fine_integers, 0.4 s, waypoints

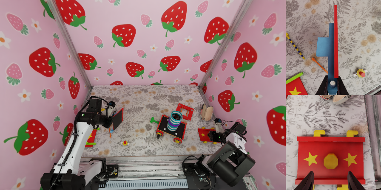R 197 -454 58, 49 -6 -87, -9 -100 1, 54. L 253 257 191, 45 -26 -86, -49 -87 0, 14. Camera -132 66 863, 67 -2 -74, -2 -100 1
19716,-45423,5768,30026,-1360,7894,5354,25252,25675,19051,28041,-7406,7754,1392

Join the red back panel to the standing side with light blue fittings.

21458,-45663,2354,30040,-1363,7882,5646,25238,25669,19037,28040,-7407,7749,0
